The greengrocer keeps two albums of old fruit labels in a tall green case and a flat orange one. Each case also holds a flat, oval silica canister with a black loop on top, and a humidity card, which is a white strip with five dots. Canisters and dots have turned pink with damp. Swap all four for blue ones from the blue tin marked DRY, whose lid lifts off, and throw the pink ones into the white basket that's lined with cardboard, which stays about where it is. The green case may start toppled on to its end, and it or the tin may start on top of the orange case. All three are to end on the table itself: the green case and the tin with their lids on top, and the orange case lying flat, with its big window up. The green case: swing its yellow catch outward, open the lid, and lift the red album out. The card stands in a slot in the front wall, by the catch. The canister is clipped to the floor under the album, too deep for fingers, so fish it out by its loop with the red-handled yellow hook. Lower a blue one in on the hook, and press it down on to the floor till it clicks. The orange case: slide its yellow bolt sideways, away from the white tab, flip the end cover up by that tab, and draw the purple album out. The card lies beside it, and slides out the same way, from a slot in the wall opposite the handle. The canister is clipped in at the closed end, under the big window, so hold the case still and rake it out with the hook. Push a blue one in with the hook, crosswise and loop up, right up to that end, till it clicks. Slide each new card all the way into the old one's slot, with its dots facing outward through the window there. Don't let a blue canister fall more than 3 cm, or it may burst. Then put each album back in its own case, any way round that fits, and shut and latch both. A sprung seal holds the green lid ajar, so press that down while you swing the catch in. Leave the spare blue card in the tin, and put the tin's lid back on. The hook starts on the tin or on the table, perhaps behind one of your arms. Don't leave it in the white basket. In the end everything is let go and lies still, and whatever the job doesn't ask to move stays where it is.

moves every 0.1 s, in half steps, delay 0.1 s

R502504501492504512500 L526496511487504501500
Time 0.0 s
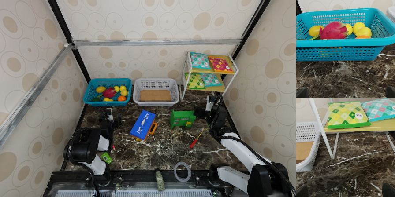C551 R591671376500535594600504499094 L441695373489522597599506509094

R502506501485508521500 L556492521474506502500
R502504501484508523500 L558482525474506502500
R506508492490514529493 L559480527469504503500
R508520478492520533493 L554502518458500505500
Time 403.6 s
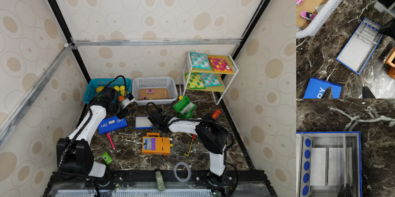C551 R524716364495584554600501508001 L474675364551577538561500420037

R492446509507500505500
R489426512510502507500
R486406517513502509500
R486406520509492501500
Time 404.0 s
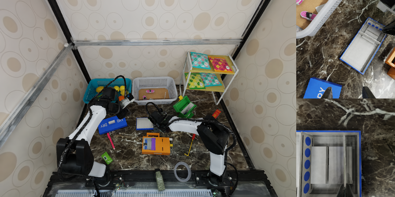C551 R526715361498587549600497509001 L474675364551577538561500420037

R487412523507482493500
R493420524504472483500
R500426524503464478500
R506426523502458477500
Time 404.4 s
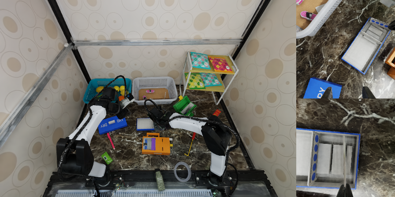C551 R526707359501590544598490519001 L474675364551577538561499420037

R512426528503456475500
R519426528503456475500
R519424528502454477500
R522422528502454477500
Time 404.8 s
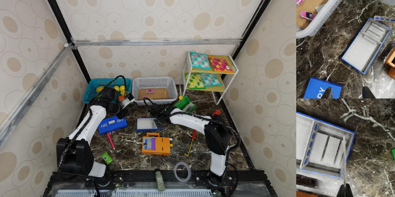C551 R530702359506593537589478540001 L474675364551577538561500420037

R525420527503452478500
R529422528503452478500
R532420527502450480500
R531416529504450481500
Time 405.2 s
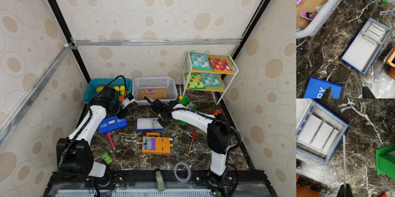C551 R536696359512594530573471562001 L474675364551577538561499420037

R533416530505448482500
R534418528505448482500
R538420529504448481500
R539422532504448481500
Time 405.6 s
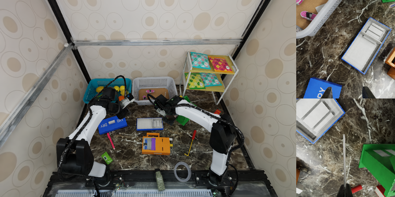C551 R543690359517595526552469580001 L474675364551577538561499420037

R540424533505448479500
R540426533505448479500
R542426534505446479500
R546426539508446478500
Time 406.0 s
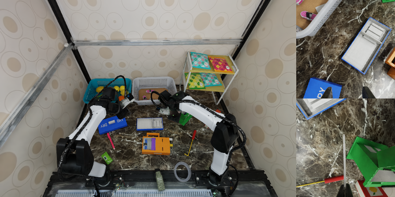C551 R549685360520595522528473592001 L474675364551577538561499421037

R548428540509446477500
R548430543509446477500
R547432545507446476500
R549436549508446474500
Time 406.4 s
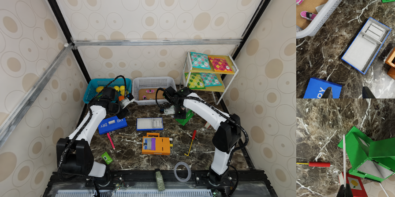C551 R557680362525595521501478598001 L474675364551577538561499421037

R551438550508446474500
R551442550509446472500
R550442551509446472500
R548444553510446471500
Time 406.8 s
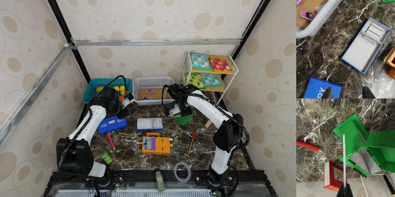C551 R564677365530593521474486596001 L474675364551577538561499421037

R545446555512450472500
R534450550515460479500
R526454550518464481500
R523458548520468482500
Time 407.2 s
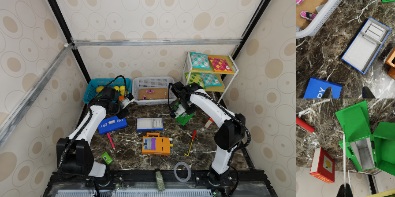C551 R570675368535591523452496588001 L474675364551577538561499421037

R523462548520470482500
R522466542519476484500
R520472541519478484500
R519474540518476481500
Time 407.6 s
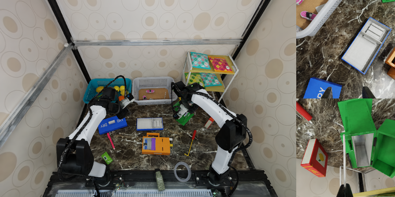C551 R572675370537589527440501580001 L474675364551577538561499421037

R520478538519474479500
R519474540520478482500
R515468537522484486500
R511468537523492492500
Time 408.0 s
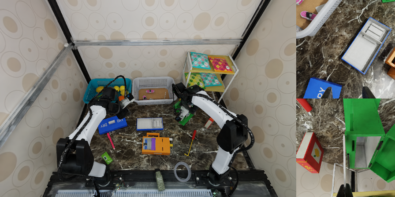C551 R574677371539587530431507572001 L474675364551577538561499421037

R511466534523496494500
R510464531522500496500
R510464531522500496500
R511464530522500496500
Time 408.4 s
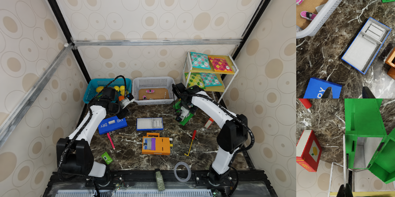C551 R574677372540586531429508570001 L474675364551577538561499421037

R508466527521502498500
R505474521516502499500
R501486513508500498500
R499494509
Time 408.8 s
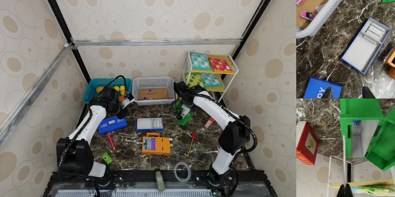C551 R576673375541583538429504570001 L474675364551577538561499421037

R498498503
hold
hold
hold
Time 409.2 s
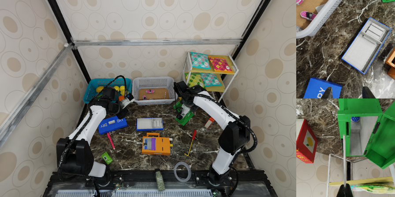C551 R576673376542582539429503570001 L474675364551577538561499421037

R498504503
R498506506
R498510506
R499514509500500500500
R498514506
R499516504
R500516500
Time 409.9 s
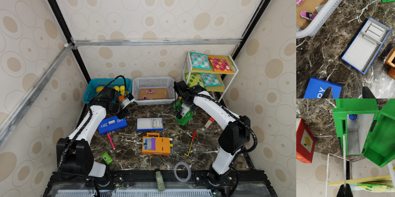C551 R575672377541582540429501570001 L474675364551577538561499421037

R500516500
R501516498
R501516498
R501516498
R501516498
R501516498
R501514498
R501510498
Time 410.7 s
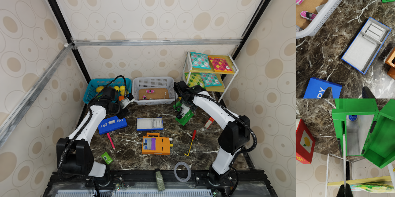C551 R575673377541582540429502570001 L474675364551577538561499421037

R501506498
hold
hold
hold
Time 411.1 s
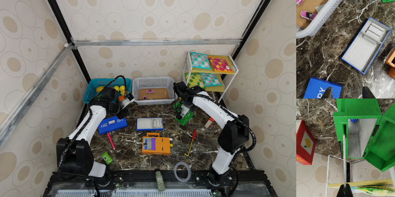C551 R575675377542582539429503570001 L474675364551577538561499421037

hold
R500504500
R499510502
R499510502
R501512503
R502514504
R502512504
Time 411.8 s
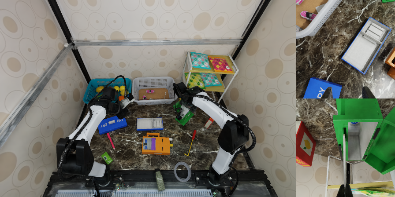C551 R576676377542582539429503570001 L474675364551577538561499421037

R502506501
hold
hold
hold
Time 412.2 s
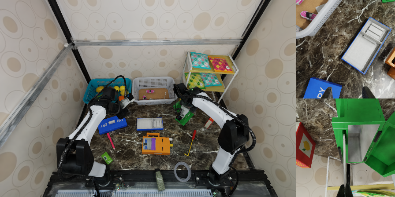C551 R576678377542582539429503570001 L474675364551577538561499421037

hold
R496498495510500492500
R491498492520500482500
R494494491524502480500
R500500500500500500500
R500500500500500500500
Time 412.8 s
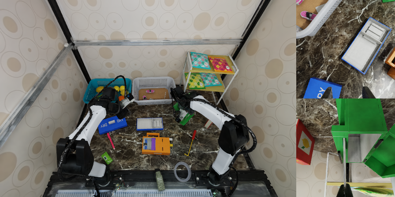C551 R575679376547576544428505569001 L474675364551577538561499421037

hold
R494500498
R497500498
R497498498
R498496499
R498490496507500497500
R497484493515502493500
R497484493517502493500
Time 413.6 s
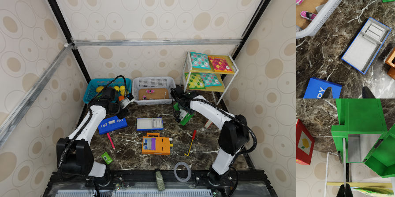C551 R575679376547576544428505569001 L474675364551577538561499421037

R496484492521502490500
R495486489524502487500
R495484489524504487500
R495486489522504489500
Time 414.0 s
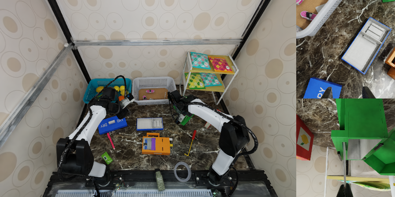C551 R574680375552569550428505569001 L474675364551577538561499421037

R494488491521504490500
R494490491518502491500
R496492492517502493500
R496496492516502494500
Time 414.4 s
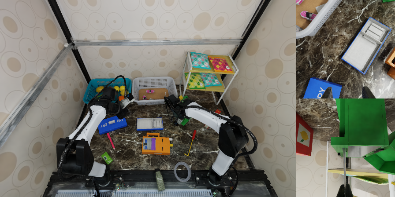C551 R573680374557561555428505569001 L474675364551577538561499421037

R496496492515502496500
R497498493511502498500
R498502496508502498500
R499502497506500499500
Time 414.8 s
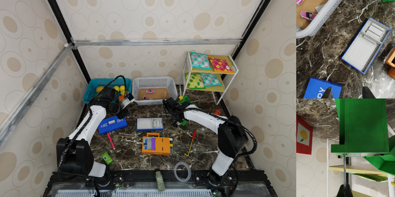C551 R573682374559557557428504570001 L474675364551577538561499421037

R499506497
R498508499
R498506499
R498508499
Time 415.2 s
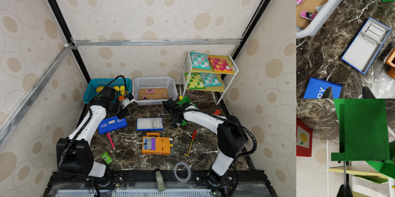C551 R573684373559557558429503570001 L474675364551577538561499421037

R498512499
R498512499
R498514499
R498514499
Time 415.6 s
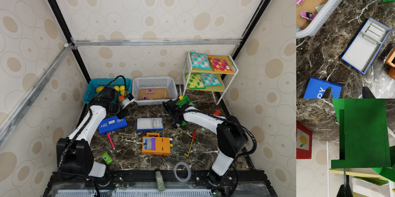C551 R573685373558556558429502570001 L474675364551577538561499421037

R498514499
R497516501
R498518499
R497516498
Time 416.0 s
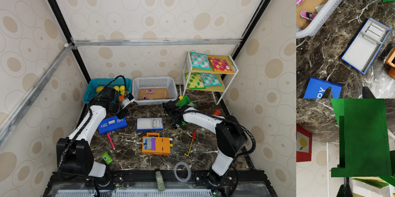C551 R573688373558556558429502570001 L474675364551577538561499421037

R498516499
R498518499
R498518499
R498512499
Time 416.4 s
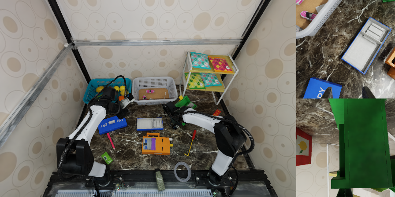C551 R573690373558556558429502570001 L474675364551577538561499421037

R498506499
R497506498
R497506498
R497506498
R498506499
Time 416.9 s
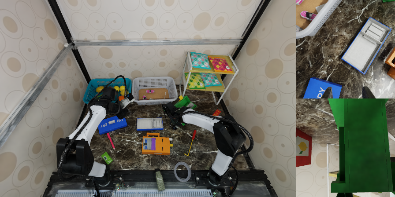C551 R573690373559556559429502570001 L474675364551577538561499421037

R498506499
R498506499
R498506499
R498506499
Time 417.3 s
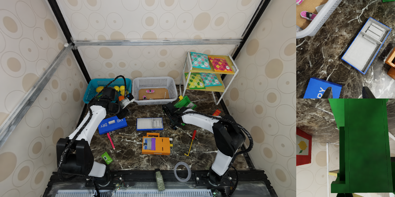C551 R573690373560554559429502570001 L474675364551577538561499421037

R498506499
R498504499
R498506499
R498504499
R498504499
R498504499
R498504499
R498504499
R498504499
R498504499
R498504499499500502516
R498504499499500502516
R473474472499500502512
R450442446
R453438445505512511500
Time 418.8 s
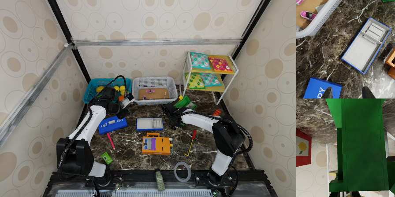C551 R570690372558556559428501570015 L474675364551577538561499421037

R478436461518526520500
R516448480527538524500
R531458490532542524500
R531460497535542527500
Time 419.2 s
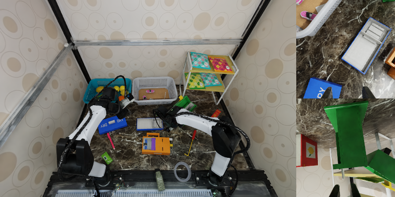C551 R563687365556560556434492575015 L474675364551577538561499421037

R528456505537542531500
R530456509539542532500
R532456510542542531500
R535454509542540531505
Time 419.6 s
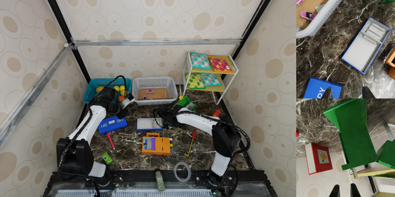C551 R566687363558563551453475584015 L474675364551577538561499421037

R538452509543540532505
R542452510543540532506
R548450509545540534500
R546452510548540533505
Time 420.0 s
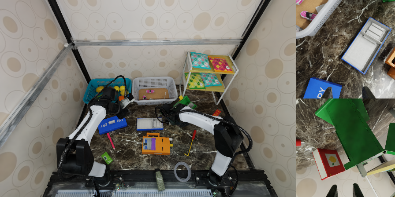C551 R570687363559565548474459588022 L474675364551577538561499421037

R545454512548540533500
R544456514549540534505
R546456515549540534500
R547456516549540534505
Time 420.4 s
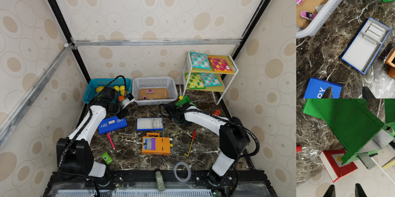C551 R577687363559567545498445584027 L474675364551577538561499421037

R546454517550542532500
R545456516550542532505
R545456516550542532500
R547456516550540532505
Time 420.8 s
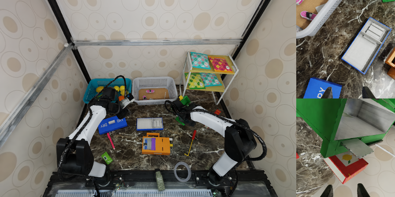C551 R583687363558569543522436573033 L474675364551577538561499421037

R546454517552542531500
R546452517552542531505
R545454519553542532500
R546454517553542532505
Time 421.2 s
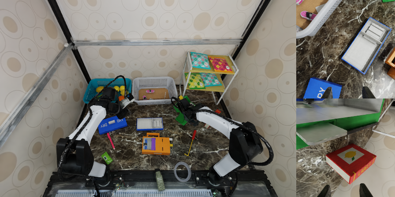C551 R589688363556571542545431557039 L474675364551577538561499421037

R546452517554542530500
R545450519553542529505
R545450519553542529500
R546452517553544529505
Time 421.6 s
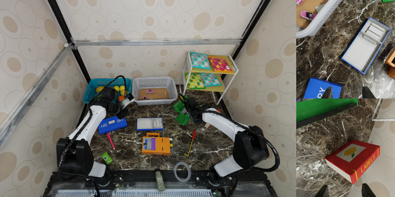C551 R596688364554573542564432536044 L474675364551577538561499421037

R545452516553544529500
R544450518554544530500
R544450518556544529500
R544450518556544529500
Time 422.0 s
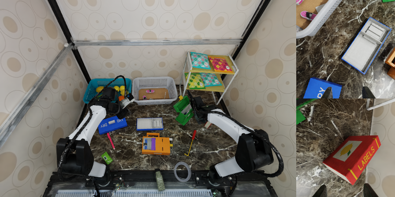C551 R602688364553574541578438512048 L474675364551577538561499421037

R542450520554544528500
R541450521554544528500
R541450521555546526500
R540450520555546526500
